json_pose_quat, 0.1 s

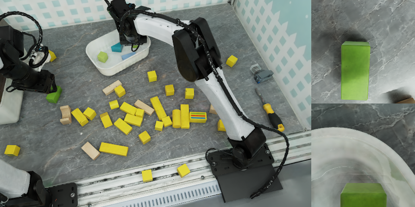R 549 -57 48, 57 -9 -82, -13 -99 1, 28. L 347 274 88, 22 -9 -97, -35 -94 1, 52. Camera -117 -3 701, 47 -10 -88, -21 -98 0
{"right": {"position": [0.549, -0.057, 0.048], "rotation": [0.026, 0.952, -0.060, 0.299], "gripper": 0.028}, "left": {"position": [0.347, 0.274, 0.088], "rotation": [0.024, 0.978, -0.174, 0.116], "gripper": 0.052}}

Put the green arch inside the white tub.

{"right": {"position": [0.547, -0.048, 0.036], "rotation": [0.018, 0.953, -0.054, 0.297], "gripper": 0.000}, "left": {"position": [0.347, 0.274, 0.089]}}
